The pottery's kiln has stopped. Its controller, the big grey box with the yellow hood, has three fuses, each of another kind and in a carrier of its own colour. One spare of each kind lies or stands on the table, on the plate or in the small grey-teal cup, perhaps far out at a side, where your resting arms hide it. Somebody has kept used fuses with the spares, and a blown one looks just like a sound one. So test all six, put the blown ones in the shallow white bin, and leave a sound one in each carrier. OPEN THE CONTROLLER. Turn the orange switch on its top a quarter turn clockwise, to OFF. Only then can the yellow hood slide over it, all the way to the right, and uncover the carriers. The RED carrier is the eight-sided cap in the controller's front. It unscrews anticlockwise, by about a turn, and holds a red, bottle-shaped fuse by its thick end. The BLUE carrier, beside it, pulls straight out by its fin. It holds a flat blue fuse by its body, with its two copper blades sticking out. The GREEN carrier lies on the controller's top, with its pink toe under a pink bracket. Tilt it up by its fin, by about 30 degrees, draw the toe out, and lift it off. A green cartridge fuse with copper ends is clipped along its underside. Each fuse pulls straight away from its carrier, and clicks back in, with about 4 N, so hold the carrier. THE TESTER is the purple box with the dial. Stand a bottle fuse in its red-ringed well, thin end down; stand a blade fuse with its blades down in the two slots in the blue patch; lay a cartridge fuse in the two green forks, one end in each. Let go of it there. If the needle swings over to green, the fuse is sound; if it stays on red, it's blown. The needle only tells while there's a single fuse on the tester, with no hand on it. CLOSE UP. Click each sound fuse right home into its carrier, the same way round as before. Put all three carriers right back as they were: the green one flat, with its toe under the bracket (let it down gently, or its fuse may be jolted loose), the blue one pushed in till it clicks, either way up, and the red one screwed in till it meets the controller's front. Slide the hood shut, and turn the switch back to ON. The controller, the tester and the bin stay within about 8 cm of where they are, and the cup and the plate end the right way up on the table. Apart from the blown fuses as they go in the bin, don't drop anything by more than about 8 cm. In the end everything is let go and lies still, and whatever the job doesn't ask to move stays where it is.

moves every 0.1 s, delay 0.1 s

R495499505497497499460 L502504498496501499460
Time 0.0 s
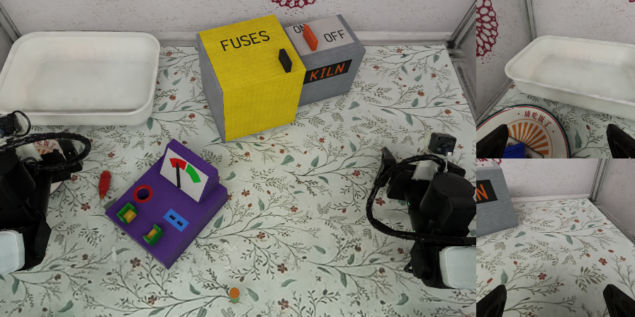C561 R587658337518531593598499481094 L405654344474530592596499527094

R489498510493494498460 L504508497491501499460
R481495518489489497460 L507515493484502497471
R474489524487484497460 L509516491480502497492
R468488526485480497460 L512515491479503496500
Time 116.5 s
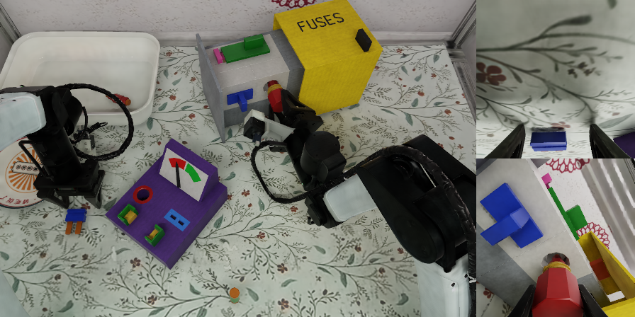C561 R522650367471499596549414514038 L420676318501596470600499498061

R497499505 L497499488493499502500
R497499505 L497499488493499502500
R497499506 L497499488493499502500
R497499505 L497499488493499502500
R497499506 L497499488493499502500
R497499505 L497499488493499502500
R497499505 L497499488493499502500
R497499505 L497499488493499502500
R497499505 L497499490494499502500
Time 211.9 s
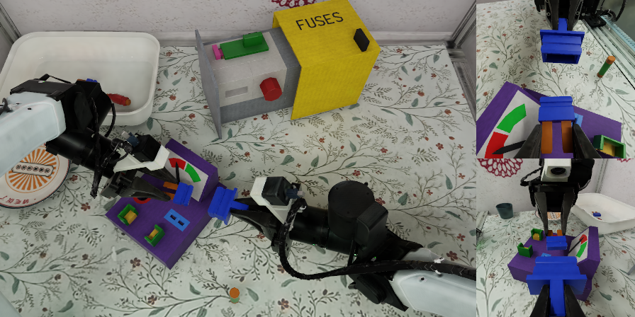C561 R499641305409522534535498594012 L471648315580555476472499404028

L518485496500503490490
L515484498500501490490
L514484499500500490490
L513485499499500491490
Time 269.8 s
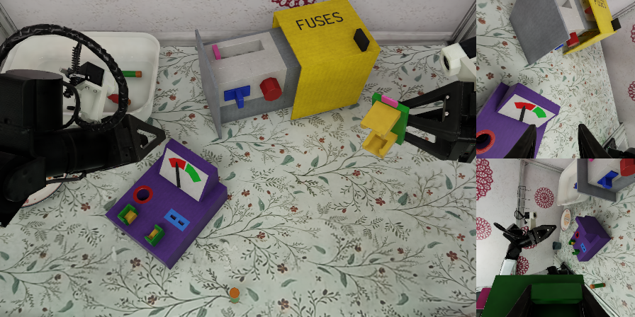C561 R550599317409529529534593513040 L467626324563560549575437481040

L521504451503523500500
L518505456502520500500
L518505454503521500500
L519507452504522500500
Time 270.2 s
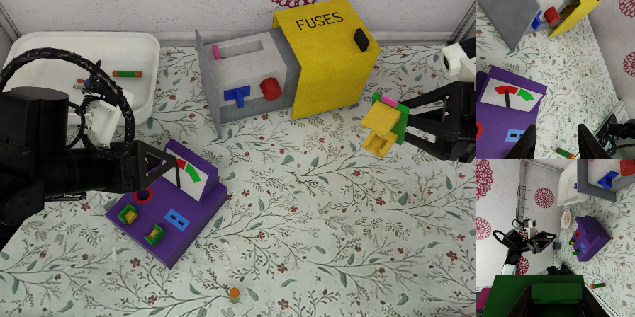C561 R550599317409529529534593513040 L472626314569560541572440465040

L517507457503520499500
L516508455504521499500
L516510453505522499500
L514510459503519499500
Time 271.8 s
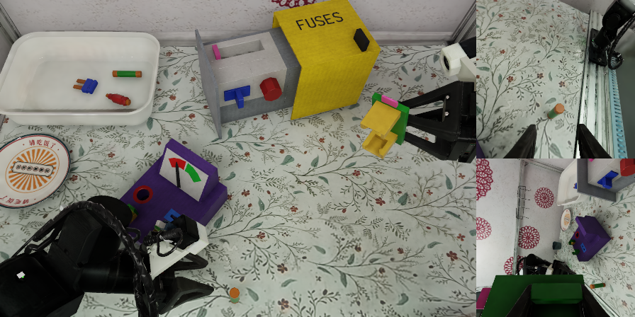C561 R550599317409529529534593513040 L487649277583555504522474406040

L513521494522515493500
L511517495519512494500
L508514497516509494500
L506509496512507495500
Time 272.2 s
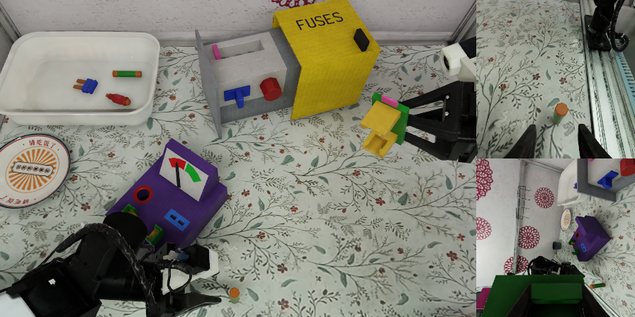C561 R550599317409529529534593513040 L490658276585552503509491401040

L504509496508506496500
L503507495506505497500
L501509493503504498500
L499509491502504499500
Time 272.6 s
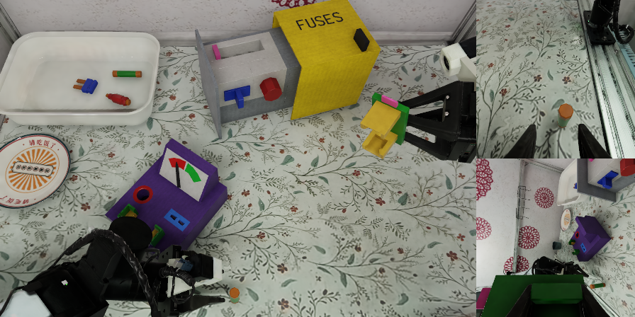C561 R550599317409529529534593513040 L491661277586551503505498400040

L499509491501504499500
L498510491501504500500
L498511491501504500500
L498508491500503499500
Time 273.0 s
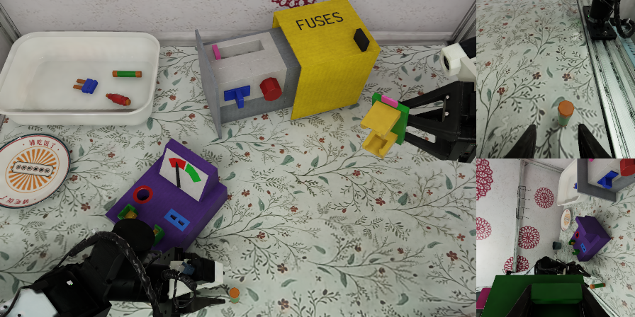C561 R550599317409529529534593513040 L491664277585552503503500400040

L499505491
L499503491
L499502491
L498503491
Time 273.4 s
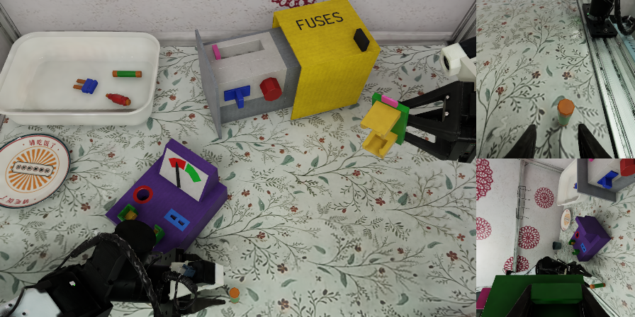C561 R550599317409529529534593513040 L492665277586552503503501400040

L498503491
L498502492
L500499495
L500497496
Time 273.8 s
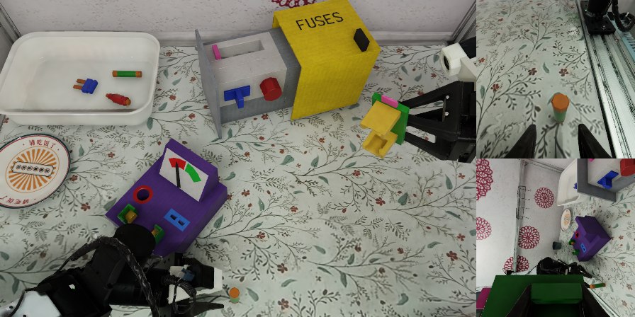C561 R550599317409529529534593513040 L491666276585552502502501400040

L501496497
L501498497
L500500498
hold
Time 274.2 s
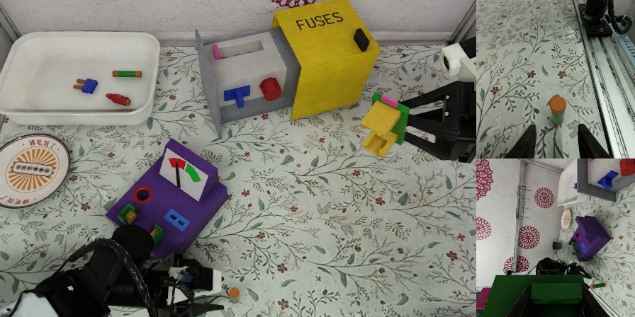C561 R550599317409529529534593513040 L491665275586551501501501400040

hold
hold
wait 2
L504504501
L509507501501500500500
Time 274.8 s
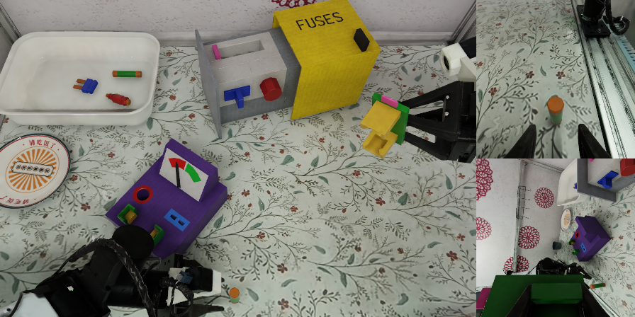C561 R550599317409529529534593513040 L491665275586551501500500400040

L515511502
L519512504503499498500
L518511507504497498490
L516508509505496498490
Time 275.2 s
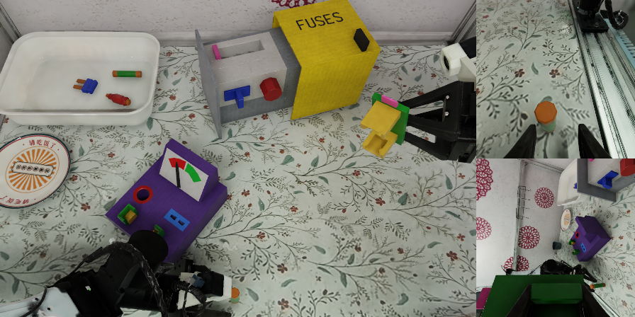C561 R550599317409529529534593513040 L495671273585552496497497400038

L512500510505496497494
L508497510505496497500
L504496509504497498500
L503497507503497499500
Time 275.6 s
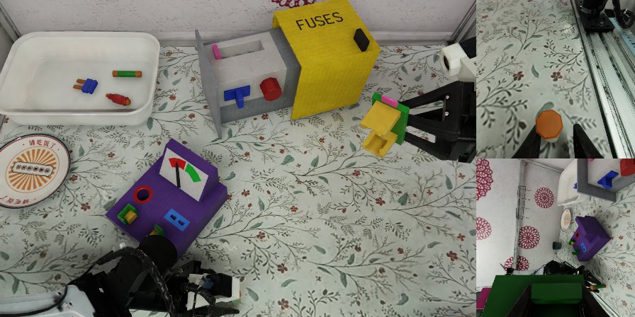C561 R550599317409529529534593513040 L498672273586551498499499400031

L501500506502498500500
L501500505502498501500
L501501505502498501470
L501500504502499500470
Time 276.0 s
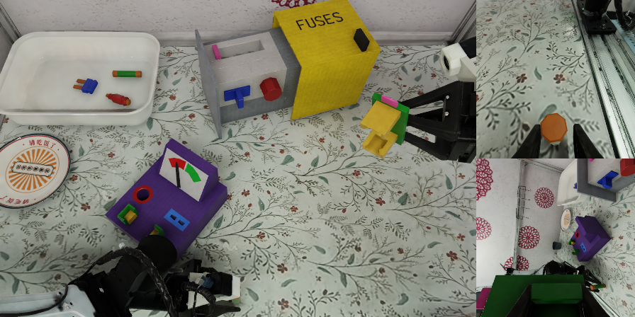C561 R550599317409529529534593513040 L498672274587550500500500400023

L501500502501499500486
L501500502501500500485
L499495500499500502485
L496490499498500503490
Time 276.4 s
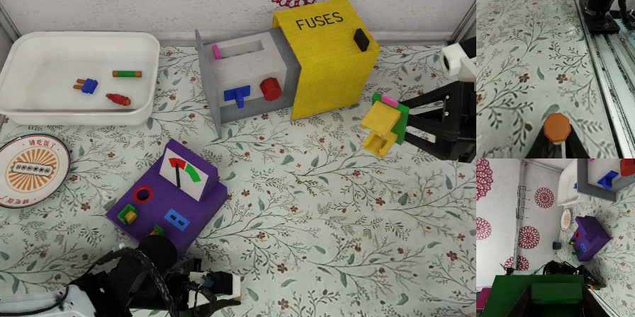C561 R550599317409529529534593513040 L498672275586550501501501400015

L490486496498501508490
L486483495498503511490
L481482497500505517490
L474486499502506522490
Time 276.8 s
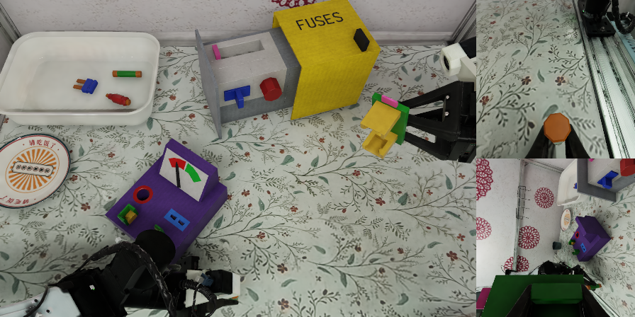C561 R550599317409529529534593513040 L497666274584554500499502400015

L468487505504506526490
L464488507505506528490
L463488509506506529490
L462487509506506529490
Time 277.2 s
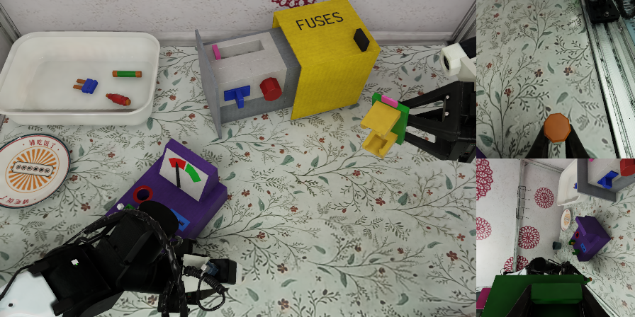C561 R550599317409529529534593513040 L492657279572569503495509401016

L461488510506505529490
L460490511506505530490
L459491512505504530490
L459490513506504530490
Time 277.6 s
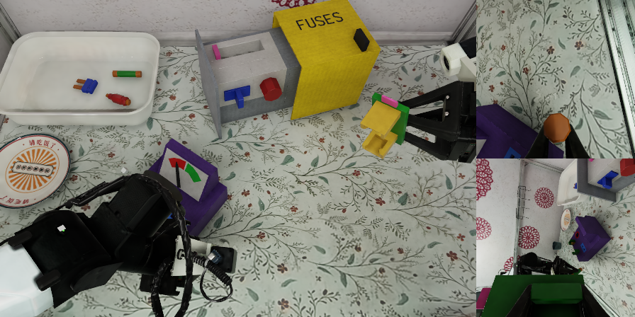C561 R550599317409529529534593513040 L484650286553584508487518402015

L458490513506504529490
L458490513506504529490
L459491513506504529490
L460491513507504529490
